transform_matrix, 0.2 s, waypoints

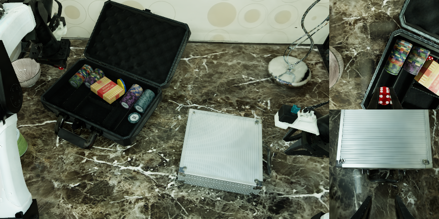R 238 -293 108, 7 53 -85, 99 -15 -1, 36. L 493 343 116, 27 0 -96, -4 -100 -1, 15. Camera -130 0 719, 61 3 -79, 4 -100 0
right matrix: 0.129 0.989 0.072 0.238 0.837 -0.148 0.527 -0.293 0.532 -0.008 -0.847 0.108; gripper: 0.036
left matrix: 0.962 -0.045 0.271 0.493 -0.046 -0.999 -0.002 0.343 0.271 -0.011 -0.963 0.116; gripper: 0.015

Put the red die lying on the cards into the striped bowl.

right matrix: 0.130 0.989 0.071 0.238 0.837 -0.148 0.527 -0.293 0.532 -0.009 -0.847 0.108
left matrix: 0.898 0.251 0.362 0.499 0.229 -0.968 0.102 0.418 0.376 -0.008 -0.927 0.139; gripper: 0.000
